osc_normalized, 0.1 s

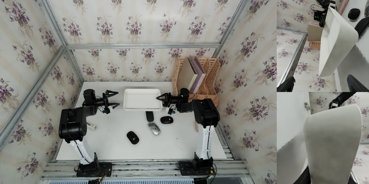R 412 -99 156, 0 100 0, 1 0 100, 41. L 398 187 193, 25 -97 -4, -25 -3 -97, 89. Camera -127 49 895, 64 -1 -77, -1 -100 0

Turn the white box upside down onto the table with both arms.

[0.000, 0.000, 0.000, 0.000, 0.000, 0.000, 0.38, 0.062, -0.015, -0.058, 0.006, -0.082, -0.030, -0.99]
